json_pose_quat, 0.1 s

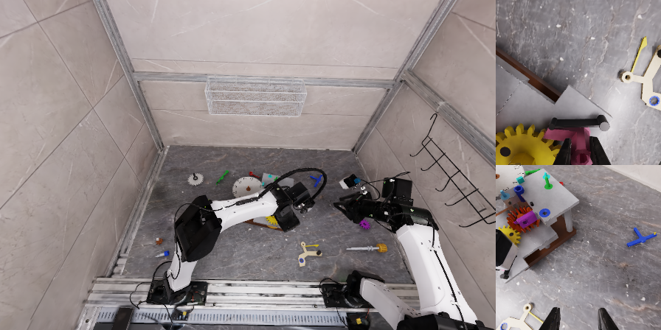R 255 -263 222, 59 45 -68, 61 -79 0, 32. L 224 -88 117, 12 -31 -94, -91 -42 2, 16. Camera -119 83 849, 65 -1 -76, 1 -100 3
{"right": {"position": [0.255, -0.263, 0.222], "rotation": [0.128, -0.866, -0.297, -0.382], "gripper": 0.032}, "left": {"position": [0.224, -0.088, 0.117], "rotation": [0.097, 0.831, -0.531, 0.136], "gripper": 0.016}}

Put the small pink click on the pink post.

{"right": {"rotation": [0.129, -0.866, -0.298, -0.381]}, "left": {"position": [0.224, -0.087, 0.114], "rotation": [0.105, 0.826, -0.536, 0.139], "gripper": 0.001}}
